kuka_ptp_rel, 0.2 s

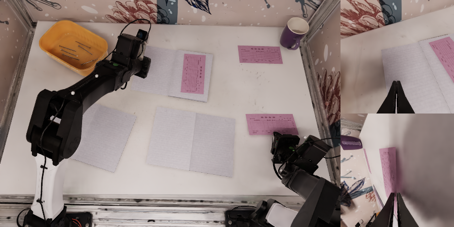R joints -33 77 11 22 -23 69, 272 -401 20, 78 -2 -63, -63 3 -78, 4. L joints -24 131 98 -11 0 0, 546 59 61, 64 -28 -72, -41 -91 0, 0. Camera -1 -3 854, 39 -4 -92, -2 -100 3

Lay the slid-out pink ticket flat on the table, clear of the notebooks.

R: PTP_REL {A1 -0.24, A2 -2.11, A3 0.22, A4 -2.38, A5 -0.29, A6 -0.39}
R: GRIP(16.1)
